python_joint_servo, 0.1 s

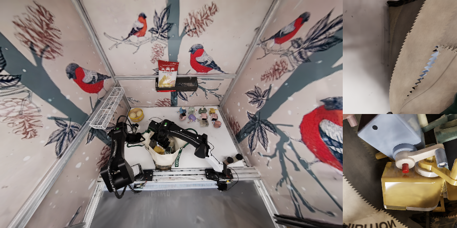R joints 66 134 142 -85 -11 95, 176 153 175, -10 27 -96, -49 -85 -19, 90. L joints 21 70 58 -73 37 18, 220 281 174, 26 -53 -81, -5 -84 54, 10. Camera -120 59 884, 65 -1 -76, -2 -100 0
right.servo_j([1.151, 2.346, 2.479, -1.485, -0.196, 1.665])
right.gripper.move(0.090)
left.servo_j([0.359, 1.227, 1.010, -1.276, 0.640, 0.316])
left.gripper.move(0.010)

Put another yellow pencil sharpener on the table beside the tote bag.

right.servo_j([1.180, 2.407, 2.443, -1.466, -0.213, 1.696])
right.gripper.move(0.092)
left.gripper.move(0.005)
